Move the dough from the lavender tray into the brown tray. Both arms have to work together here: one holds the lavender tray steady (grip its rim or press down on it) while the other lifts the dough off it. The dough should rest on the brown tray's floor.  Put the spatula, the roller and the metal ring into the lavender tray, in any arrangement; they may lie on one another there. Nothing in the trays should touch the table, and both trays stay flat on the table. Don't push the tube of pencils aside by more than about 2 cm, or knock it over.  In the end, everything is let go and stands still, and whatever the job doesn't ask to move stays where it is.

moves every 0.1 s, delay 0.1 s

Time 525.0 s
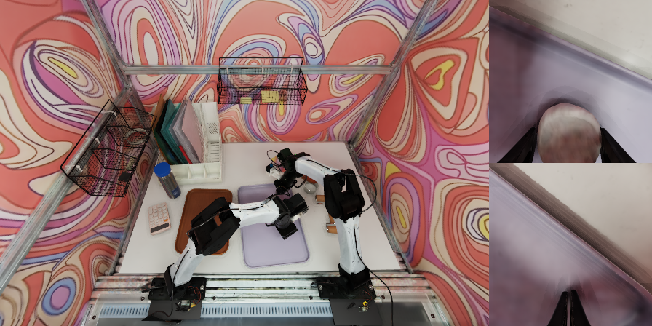C550 R540716383476597501573517566005 L543715339525596515548501412057

R494516496498498501500 L500500500500500500490
R494516496498498501500 L500500500500500500490
R494516496498498501500 L500500500500500500490
R494516496498498501500 L500500500500500500495
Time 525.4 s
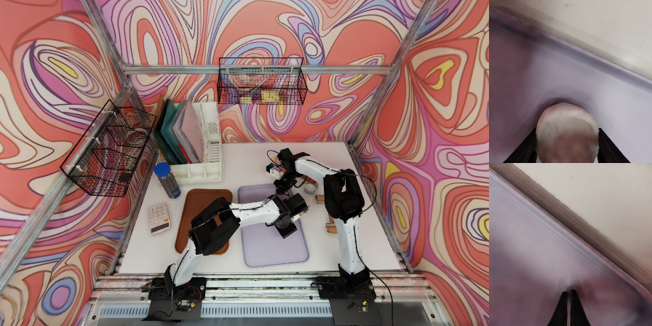C550 R540716383476597501573517566005 L543715339525596515548501412052

R494516496498498501500 L500500500500500500495
R494516496498498501500 L498488499500499500495
R494516496498498501500 L496477498500499500505
R494516496498498501500 L478462497500492500500
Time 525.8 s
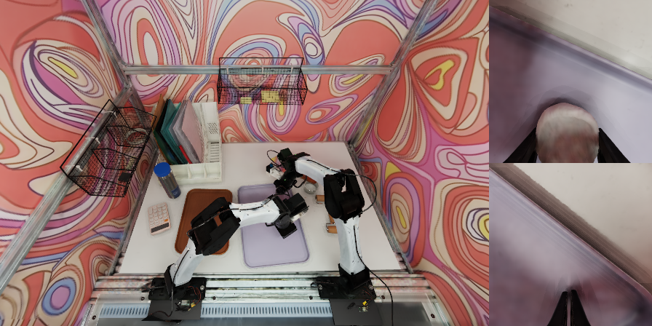C550 R540716383476597501573517566005 L543715339525596515548501412052

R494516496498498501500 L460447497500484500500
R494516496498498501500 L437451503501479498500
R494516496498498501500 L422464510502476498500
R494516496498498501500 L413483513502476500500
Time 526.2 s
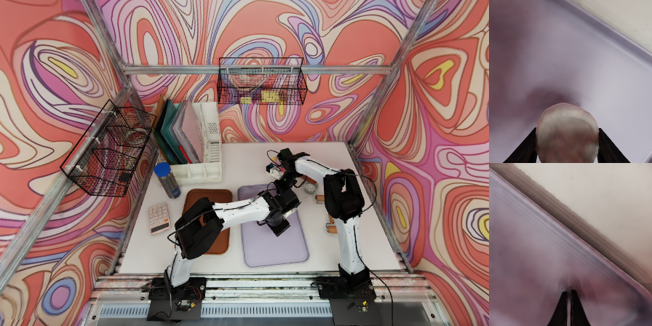C550 R540716383476597501573517566005 L530705338523596516560499420052

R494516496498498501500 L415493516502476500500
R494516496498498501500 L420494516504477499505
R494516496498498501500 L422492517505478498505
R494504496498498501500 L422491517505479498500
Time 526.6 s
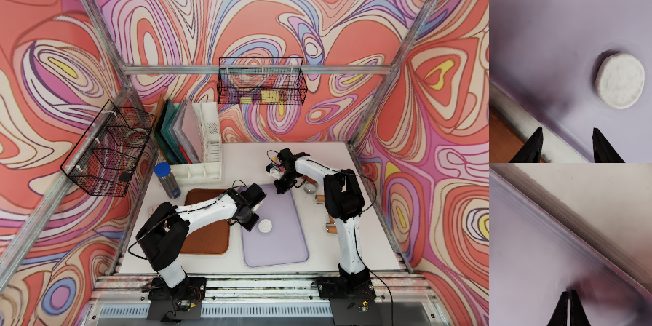C550 R540716383476597501573517566005 L499705342515597520579500439045

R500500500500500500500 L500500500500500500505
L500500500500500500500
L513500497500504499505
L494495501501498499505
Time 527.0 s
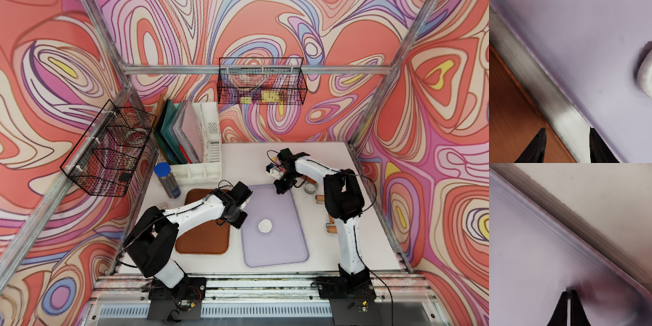C550 R540716383476597501573517566005 L491707343513597521584500446039

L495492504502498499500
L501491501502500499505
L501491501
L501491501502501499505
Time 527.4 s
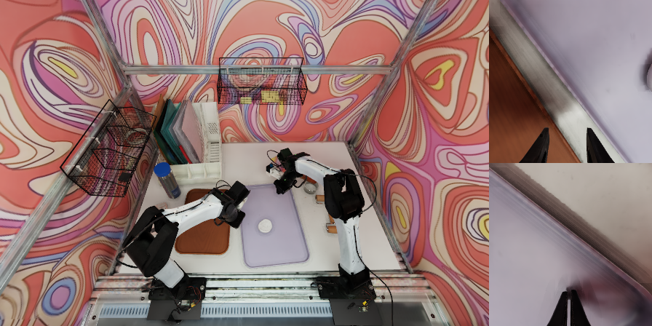C550 R540716383476597501573517566005 L489707343512597520586500448033

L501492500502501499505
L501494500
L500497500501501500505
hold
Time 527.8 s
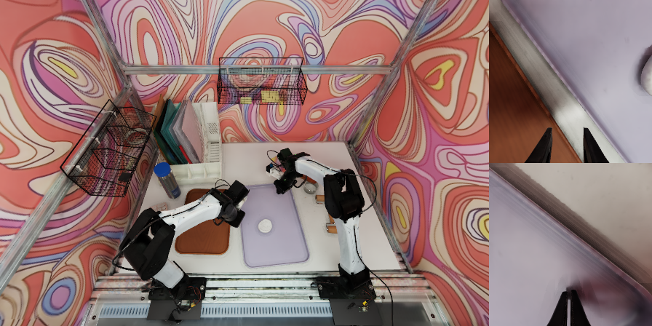C550 R540716383476597501573517566005 L489705344514597522586499448027

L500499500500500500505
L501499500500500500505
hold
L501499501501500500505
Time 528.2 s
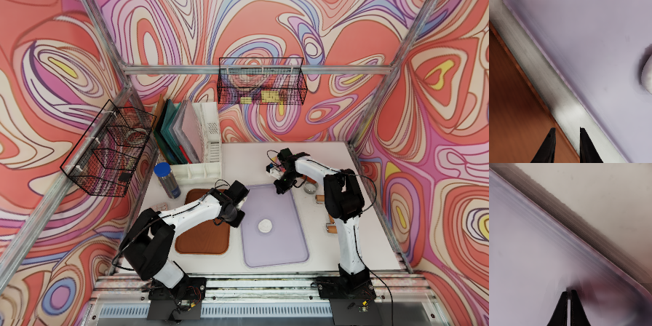C550 R540716383476597501573517566005 L489705343514597521586499448021

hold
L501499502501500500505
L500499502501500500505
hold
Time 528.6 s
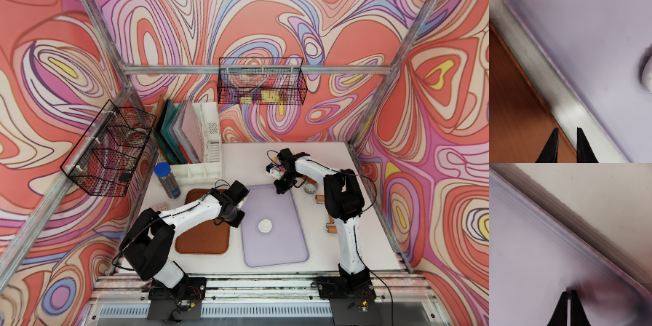C550 R540716383476597501573517566005 L489705343513597522586500449016

L501499501500500500505
hold
L501499501500500499505
L500500500500500500505
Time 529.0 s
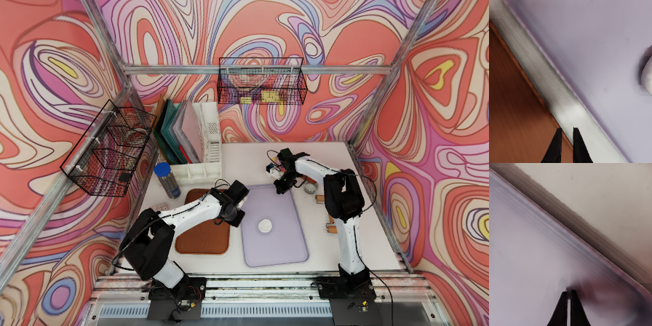C550 R540716383476597501573517566005 L489705344513597522586500449009

hold
L500501499500500500505
hold
L500501500500500500505
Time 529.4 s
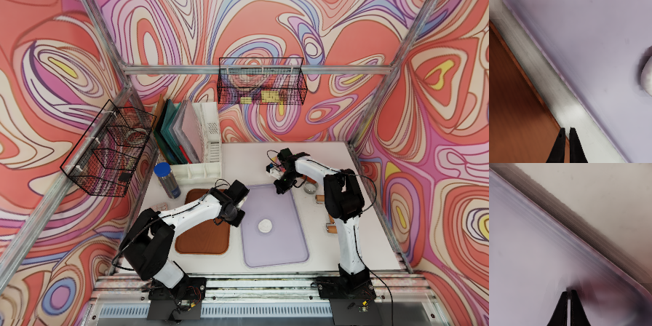C550 R540716383476597501573517566005 L489705344514597522586500449003

L500501500500500500505
hold
L500501500500500500505
hold
R500503500 L509499497500504500540
R500506500 L519497495500508500540
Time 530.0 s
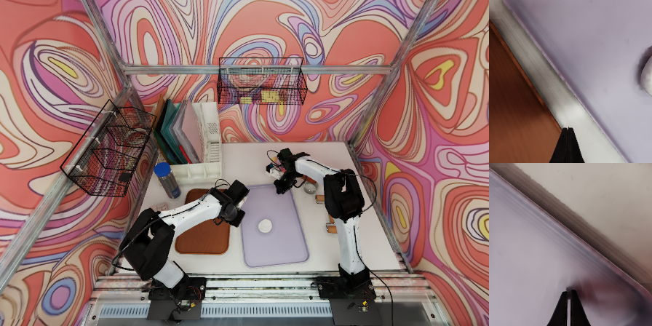C550 R540716383476597501573517566005 L489705344514597522586500448007

R500509500 L531495493501513499540
R500512500 L538493493501516500540
R500512500 L540496491500517500540
R500512500 L540498489499518501526
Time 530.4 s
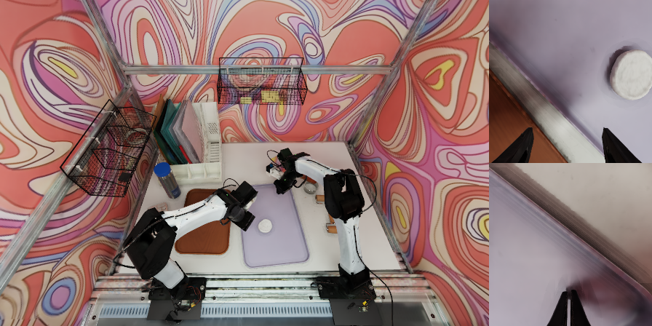C550 R540716383476597501573517566005 L499702342518595523579500438073

R500512500 L538499488498518501511
R500512500 L538499488498518502500
R500512500 L534508491498516502500
R500512500 L531517493498514502500
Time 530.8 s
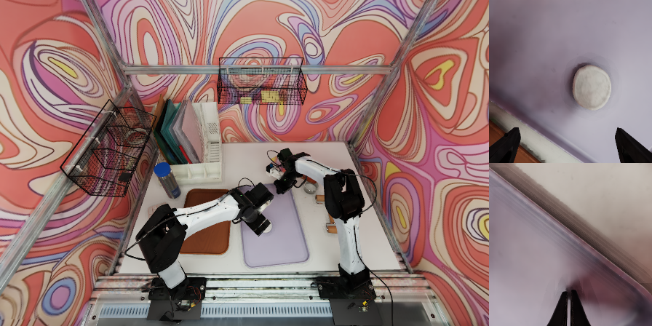C550 R540716383476597501573517566005 L511699340522595522566502425091

R500512500 L523536498497509502500
R500512500 L521547504498505500500
R500512500 L517542506499503499500
R500512500 L513535504
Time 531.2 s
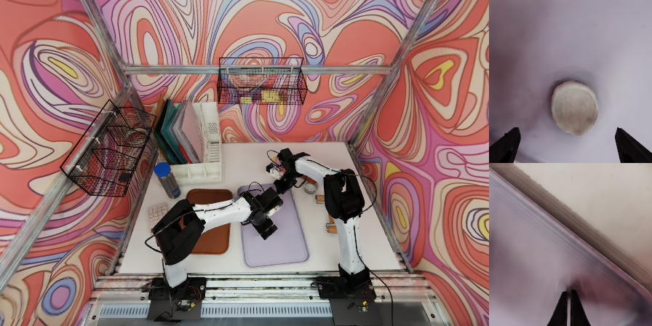C550 R540716383476597501573517566005 L518707339521596519560502420091

R500512500 L508521502
R500512500 L505513500
R500511500 L502511498
R500512500 L500512496497501501500
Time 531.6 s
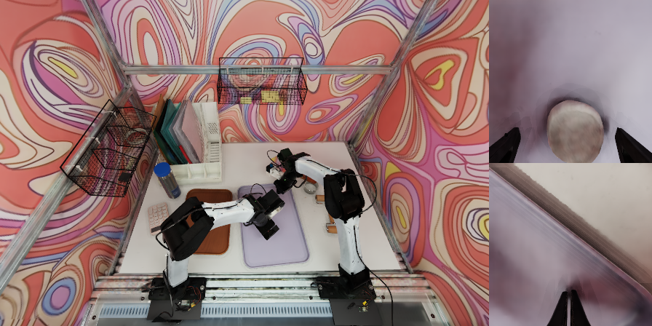C550 R540716383476597501573517566005 L521712342523595521560503420091

R500512500 L499512495497501501500
R500512500 L499512495497501501500
R500512500 L498511495497501501500
R500512500 L499508496497501501500
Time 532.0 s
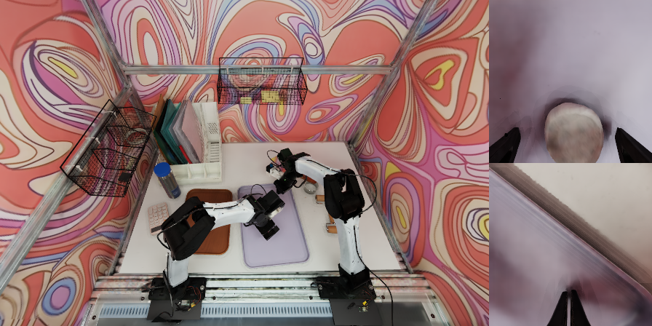C550 R540716383476597501573517566005 L521714341524595520559502419091

R500512500 L500503498
R500512500
R500511500
R500512500
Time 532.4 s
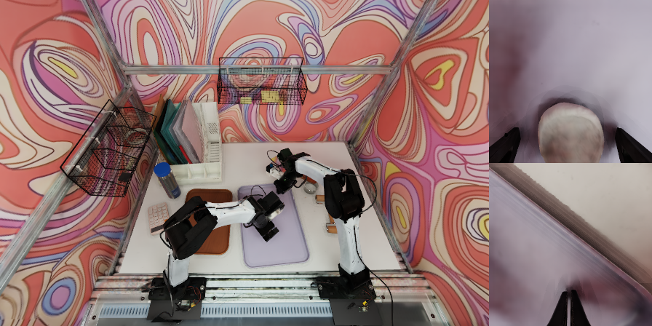C550 R540716383476597501573517566005 L521716340523596517559501419091

R500512500 L500499500500500500494
R500512500 L500499500500500500494
R500512500 L500499500500500500487
R500512500 L500499500500500500487
R500512500 L500499500500500500487
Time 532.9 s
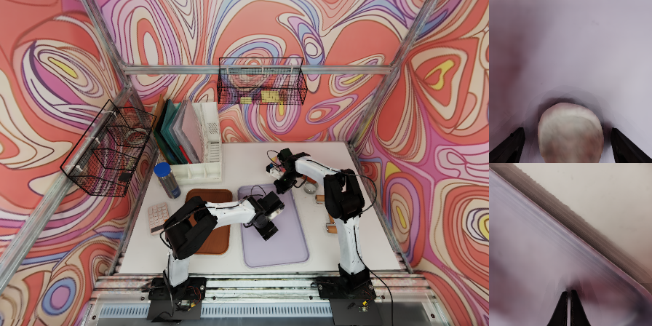C550 R540716383476597501573517566005 L521716340523596517558501419079

R500512500 L500499500500500500487
R500512500 L500499500500500500487
R500512500 L500499500500500500487
R500512500 L500499500500500500487
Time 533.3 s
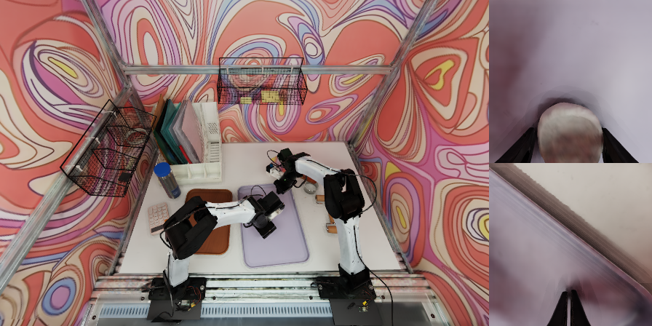C550 R540716383476597501573517566005 L521716340523596517558500419062

R500512500 L500499500501500500487
R500512500 L500499501501500500487
R500512500 L500499501500500500487
R500511500 L499499501500500500494
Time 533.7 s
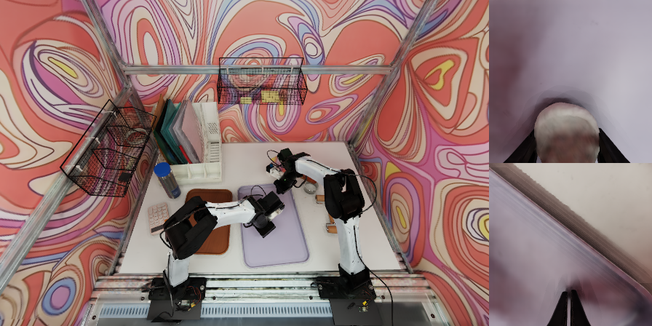C550 R540716383476597501573517566005 L521716340523596517558500419052

R500512500 L500499501501500500494
R500512500 L500489500501500500494
R500512500 L500478500500500500504
R500512500 L487462503500491500500
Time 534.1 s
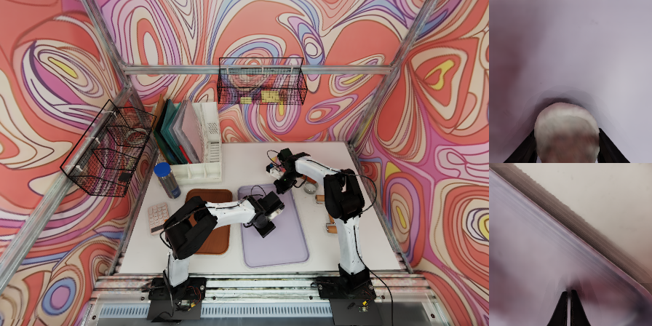C550 R540716383476597501573517566005 L521715340522596517558500419052

R500512500 L476447506501484499500
R500512500 L452456508502478498500
R500512500 L430472514502474499500
R500512500 L413493515501472501500
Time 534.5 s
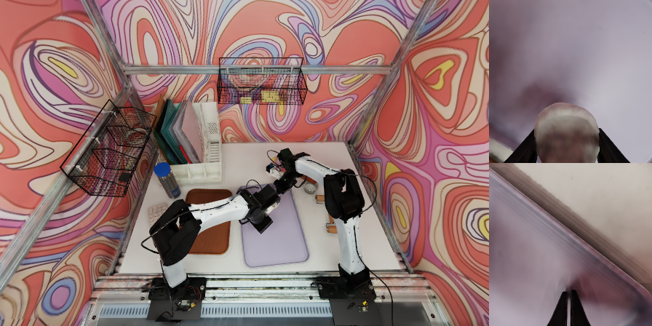C550 R540716383476597501573517566005 L517704340523596518564499424052

R500512500 L409506512499473503500
R500512500 L414505511500475502500
R500512500 L418501512502476500500
R500501500 L420503513503477500500
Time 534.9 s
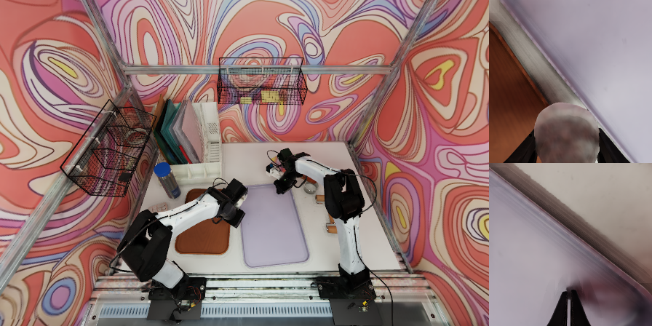C550 R540716383476597501573517566005 L485704345514596523586499449052

R500490500 L421507512502478500500
R503465500500501499511 L445521509502486500500
R506440501501501497511 L468532506502494500500
R514419504503502496522 L490530505503500499500
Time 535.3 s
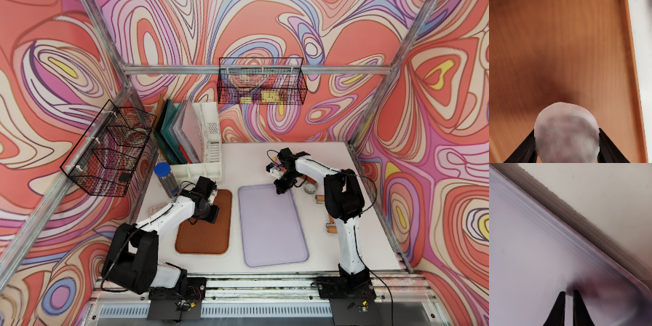C550 R540715382476597501573517566009 L461706348507596526596501472052

R524408503504503495516 L500524507504502499500
R550423501504506491525 L502512510505501498500
R572441502504508487517 L501505509505500498500
R588466503503509484521 L501502507503500499500
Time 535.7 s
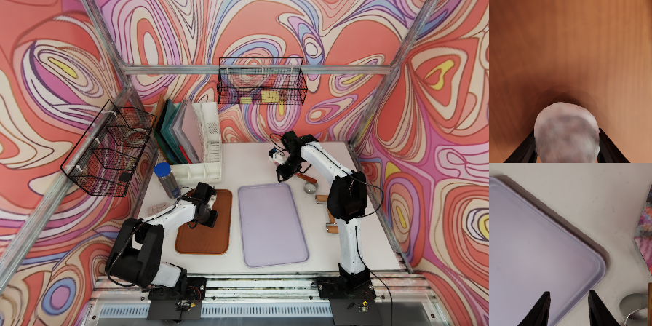C550 R542694387479597507574512566038 L459714347507596525596501471052

R589479506504507484513 L500502504
R569484506505504487512 L499503502
R551484503505501490505 L499502502
R528483500505499494500 L499502502
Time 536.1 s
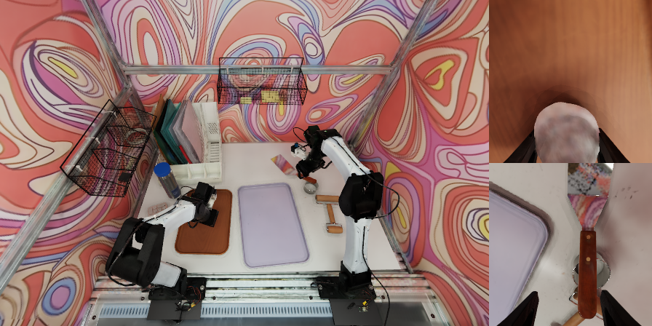C550 R570689391494599509582500557063 L460714349507596528596501471052

R513483498504498496500 L499502500
R507482498504498498500 L499502499
R506482498504499499500
R505482498504500499500
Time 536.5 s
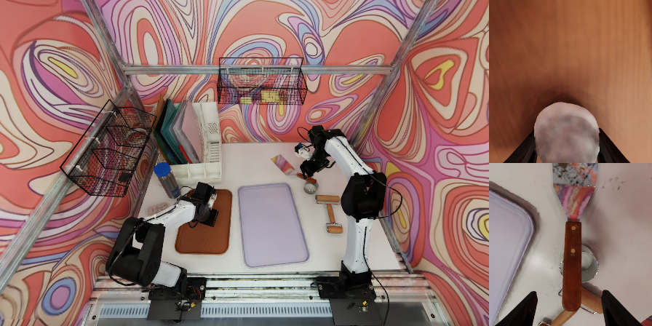C550 R574689391497599510582497557064 L459715349507596528596501471052

R505482498504500499500
R504484498504500499500
R504490498
R502497498
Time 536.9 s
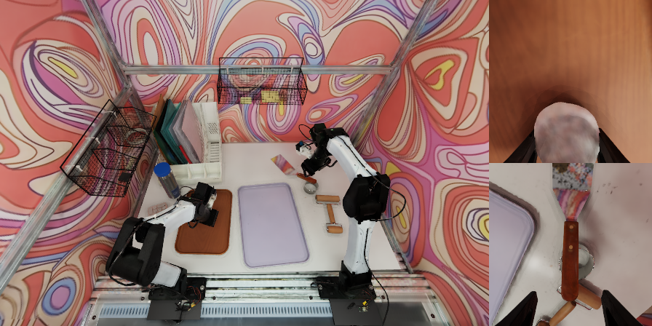C550 R574686391497599513581494558064 L459715349507596528596501471052

R501503498
R501505498
R500505499
R500504500
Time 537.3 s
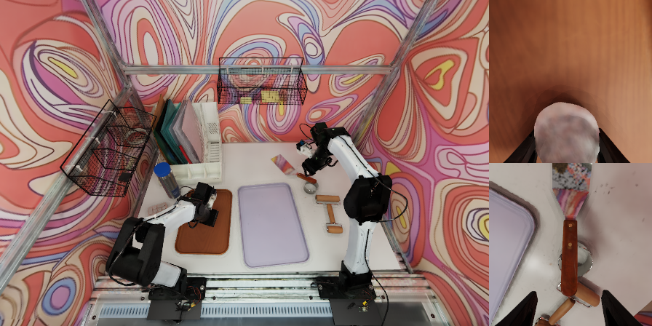C550 R575684391498599514581493558064 L459715349508596528596501471052

R500503500
R500503500
R500503501
R500502501
hold
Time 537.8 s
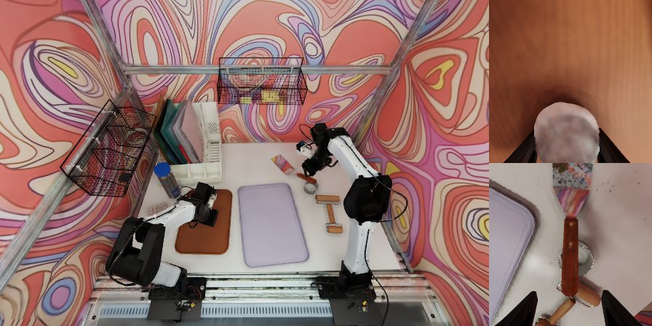C550 R575684390498599514581494558064 L459715349508596528596501471052

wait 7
R494502509497501500500 L500499500500500500533
R487502518495501500500 L500499499500500500533
R485523521495501500500 L499490497500500500521
R487545513495501500500 L498481494
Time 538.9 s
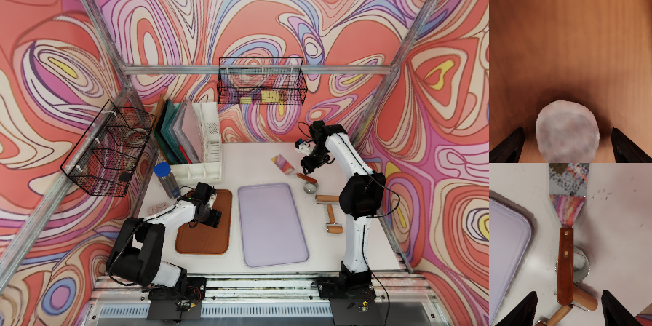C550 R574686396498599513581494558064 L459715349507596528596501471083

R490558501494501499500 L491463488501495500500
R490559505 L484447485502491500500
R490544509 L472444482501487500500
R491530511504500501500 L463449477499485500500
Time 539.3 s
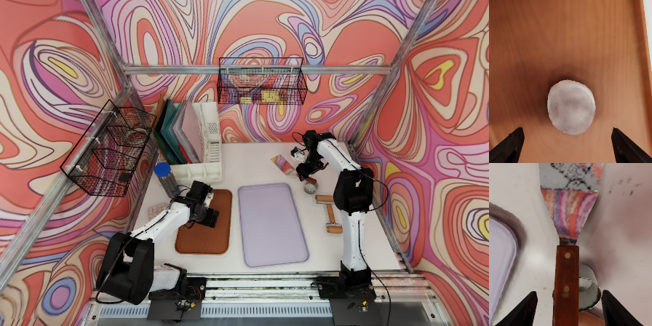C550 R573701396500600505582498557064 L458707346508595529596501473084

R491513511505500501500 L464467476496487501500
R492504508504500501500 L473479477495491502500
R492502504 L487489485496496501500
R493502500 L494492492
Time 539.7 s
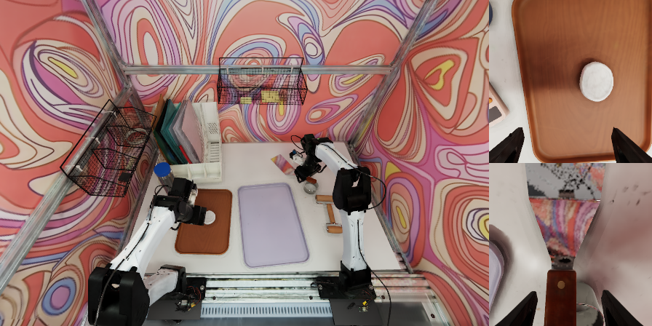C550 R573708398499600508582496557064 L446694341503595530599500489084

R493502499 L498492498
R493502498 L499492501
R494502498 L500491503
R496502498 L499491504
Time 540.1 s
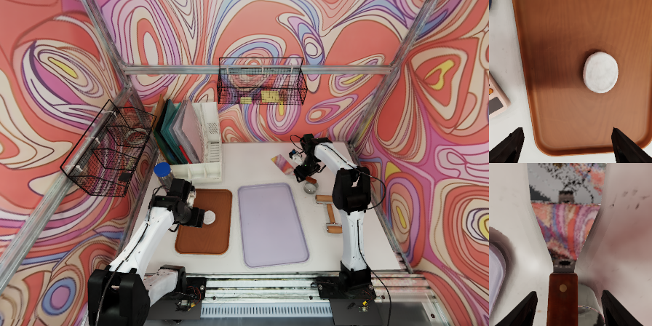C550 R572708399499600508582496557064 L445695338503596527599500489084

R499502499 L500492504
L500495502
hold
hold
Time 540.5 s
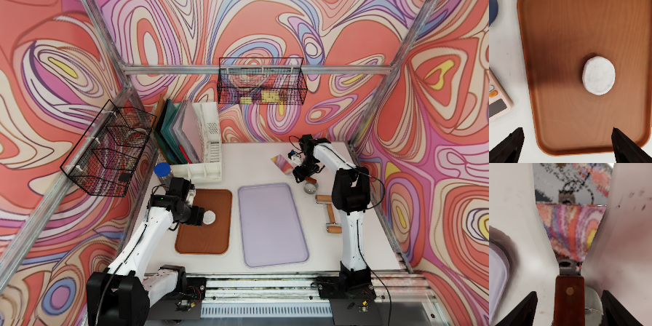C550 R571708398499600508582496557064 L446692339503595530599500489084

hold
hold
hold
R501500500500500500460
R500500500500500500460
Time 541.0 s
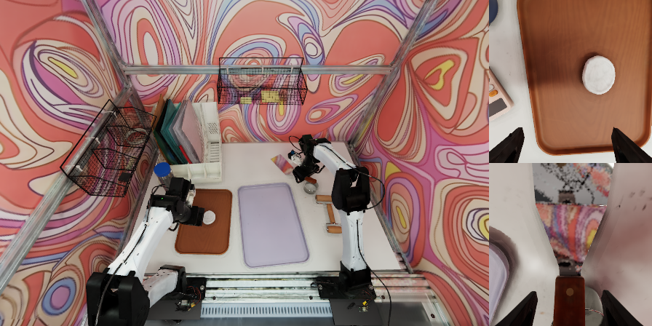C550 R571709398499600508582496557055 L445692339503596529599500489084

R501500500500500500460
R501499500500500500475
R500499500500500500478
R500499500500500500478
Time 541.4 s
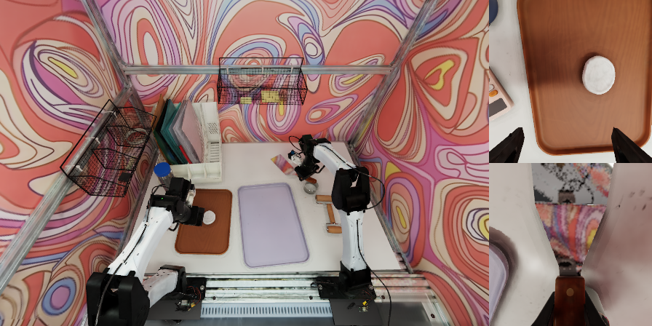C550 R571709398499600508582496557023 L445692339503596529599500489084

R500499500500500500478
R501488498
R501478496
R496457485500504500490
R491437475501508500490
R473439459503512501490
R456444446506513501490
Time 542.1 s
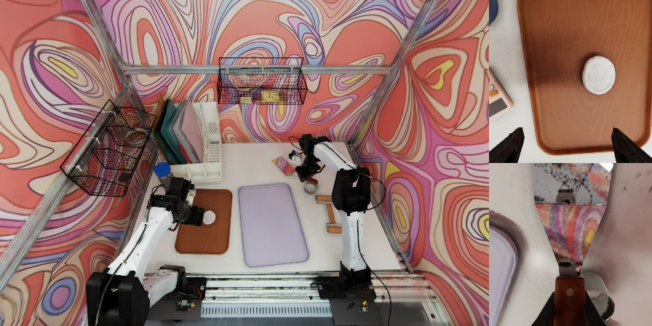C550 R570704393501600503585498553023 L445692339503596529599500489084

R443459438506514502490
R440475438506515502490
R442486445506518502490
R445489448507520502490
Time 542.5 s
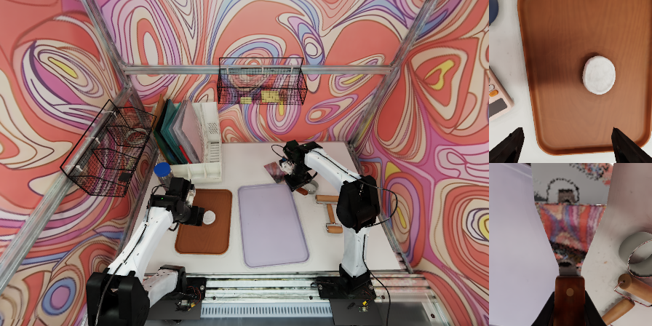C550 R552695371502600502588497547023 L445692339503596529599500489084

R445486450508520502490
R445483450509520503490
R445483448509521503490
R446484447508521503490
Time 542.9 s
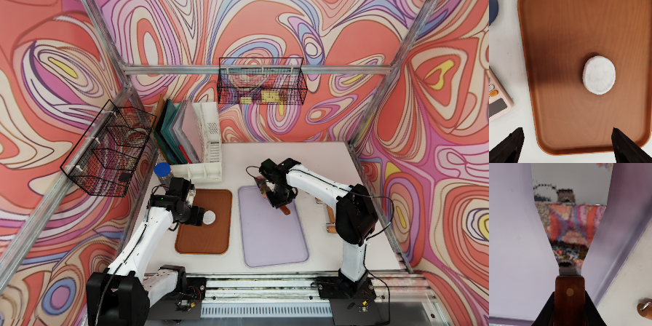C550 R536697354506600502593494537023 L445692339503596529599500489084

R449494449507522503490
R452504451506522503490
R468520469505518502490
R482535486505514501490
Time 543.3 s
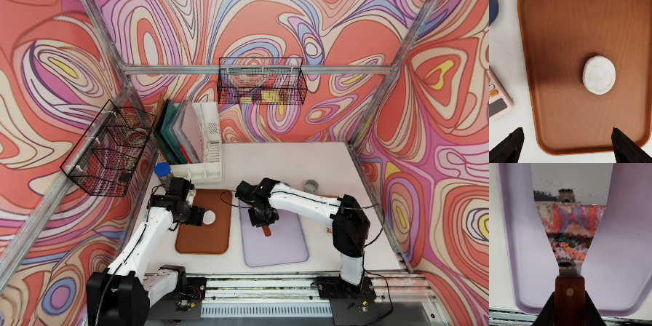C550 R516697332505600505597494523023 L445692339503596529599500489084

R494534500504510501490
R496523508505507502490
R493507510506504504490
R496502507504502502490
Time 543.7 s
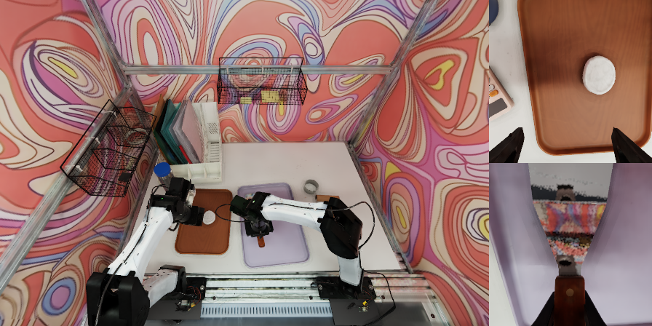C550 R514708329506600506599493514023 L445692339503596529599500489084

R499500506503502501490
R500499505
R501499505
R501499504
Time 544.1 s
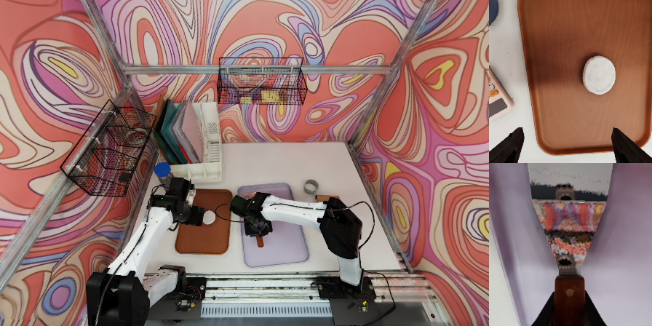C550 R513708330505600507599494513023 L445692339503596529599500489084

R501499504
R501499503
R501499503
R501499502
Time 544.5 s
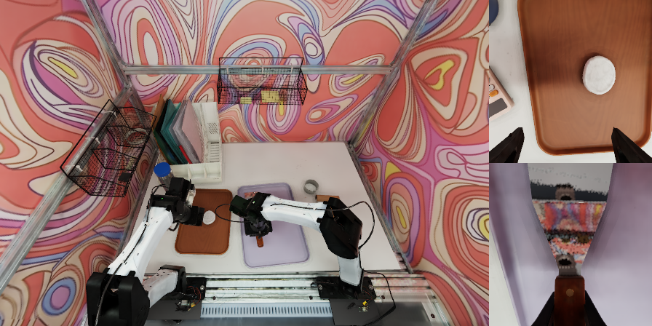C550 R513709330505600508599494512023 L445692339503596529599500489084

hold
hold
hold
hold
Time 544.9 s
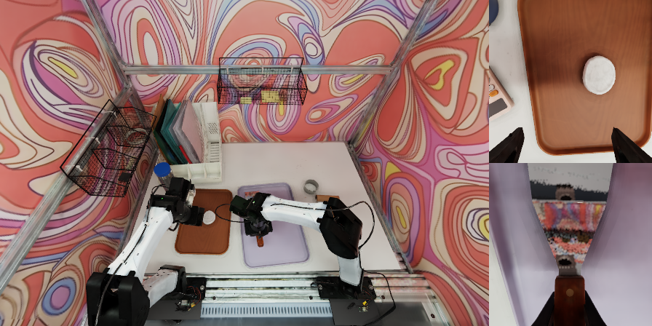C550 R513709330506599508599493512023 L445692339503596529599500489084

R499498500500499500526
R499497500500499500526
R499485499500499500523
R498473497
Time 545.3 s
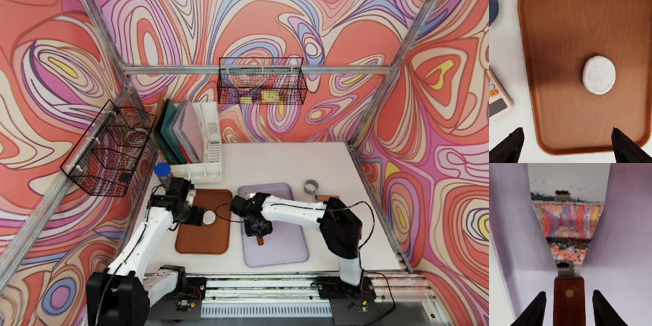C550 R514709331506599509599493512047 L445692339503596529599500489084

R497447497497499506500
R499426497495499510500
R525429501494500510500
R551441506493501509500
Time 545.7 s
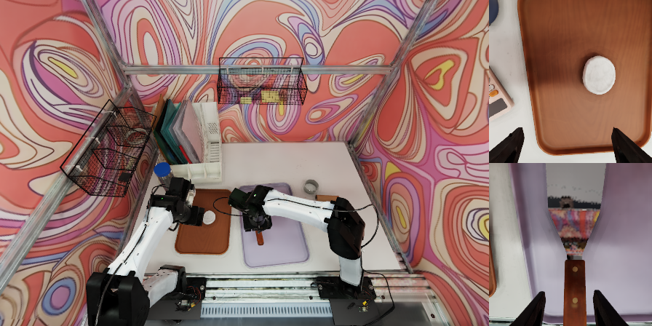C550 R512696332501600509599498511048 L445692339503596529599500489084

R576472509492501503500
R585496510492500499500
R583510511492497498500
R578511513494496500500
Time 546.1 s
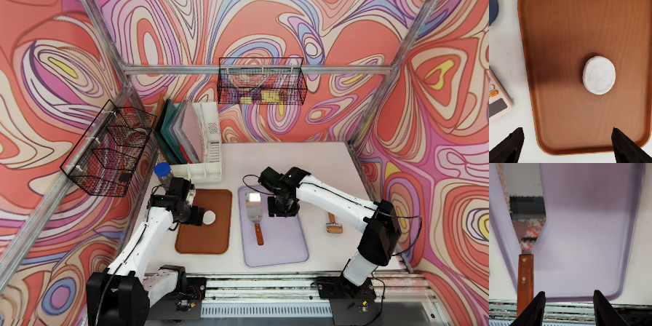C550 R536687339499600505600501502048 L445692339503596529599500489084

R575507516496495502505
R573506518498495503505
R572506520499494503500
R571508521499493503500
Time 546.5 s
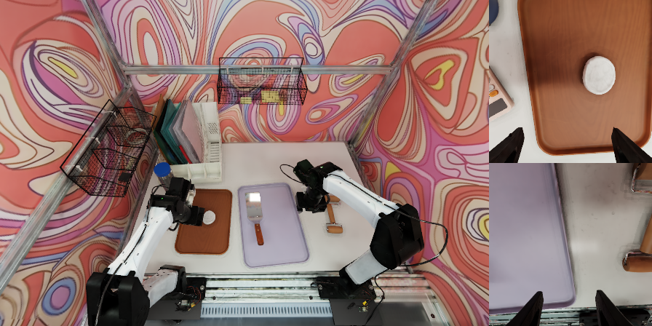C550 R565691345502600499600498496053 L445692339503596529599500489084

R569508521500493503500
R567509521500492502500
R551510516499492502500
R536508514499491502500
